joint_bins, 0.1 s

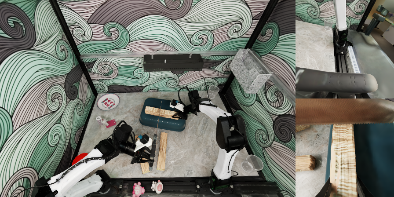R joints 9 111 82 -39 -43 -60, 405 -117 123, 17 72 -67, 98 -21 1, 35. L joints -40 53 37 -22 59 15, 85 37 220, -27 -91 -32, -94 16 31, 27. Camera -141 35 897, 67 3 -74, 1 -100 -3

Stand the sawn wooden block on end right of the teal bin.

128 128 128 128 129 129 0 128 128 128 128 129 129 0
